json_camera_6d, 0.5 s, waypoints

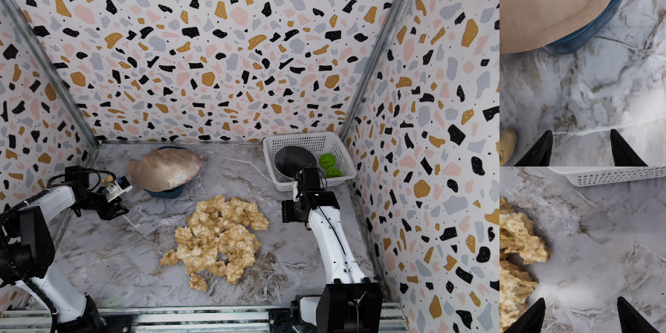R 153 155 867, -4 28 96, 100 -1 5, 66. L -468 143 970, 36 25 90, 64 63 -43, 54. Camera 930, 4 -63 -78
{"right": {"position": [0.153, 0.155, 0.867], "rotation": [-0.023, -0.959, 0.283, 0.999, -0.010, 0.049], "gripper": 0.066}, "left": {"position": [-0.468, 0.143, 0.970], "rotation": [0.675, -0.735, -0.066, 0.644, 0.630, -0.434], "gripper": 0.054}}

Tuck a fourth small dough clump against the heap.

{"right": {"position": [0.153, 0.155, 0.867], "rotation": [-0.023, -0.959, 0.282, 0.999, -0.009, 0.049], "gripper": 0.065}, "left": {"position": [-0.600, 0.037, 1.047], "rotation": [0.546, -0.837, -0.019, 0.771, 0.511, -0.381], "gripper": 0.053}}
